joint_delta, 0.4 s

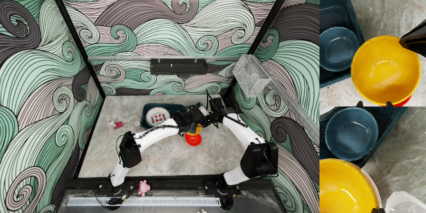R joints 7 89 72 -48 -17 -22, 354 -209 158, 36 34 -87, 55 -83 -10, 3. L joints -60 119 117 -56 -18 -35, 297 -123 203, 51 -29 -81, -39 -92 9, 25. Camera -125 53 884, 65 0 -76, 0 -100 0

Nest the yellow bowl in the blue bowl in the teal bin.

R535648676432478428497 L499502495489493495501
